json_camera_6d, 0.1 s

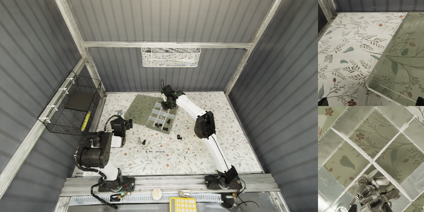R 51 11 1024, -23 29 93, 91 -28 32, 28. L -268 101 947, -20 -42 88, 98 -8 19, 94. Camera 877, 0 -64 -77
{"right": {"position": [0.051, 0.011, 1.024], "rotation": [-0.349, -0.916, 0.200, 0.907, -0.277, 0.317], "gripper": 0.028}, "left": {"position": [-0.268, 0.101, 0.947], "rotation": [0.007, -0.903, -0.429, 0.979, -0.082, 0.187], "gripper": 0.094}}

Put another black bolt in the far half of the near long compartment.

{"right": {"position": [0.042, 0.008, 0.968], "rotation": [-0.221, -0.939, 0.263, 0.949, -0.144, 0.282], "gripper": 0.029}, "left": {"position": [-0.268, 0.101, 0.947], "rotation": [0.006, -0.903, -0.430, 0.979, -0.083, 0.188], "gripper": 0.094}}
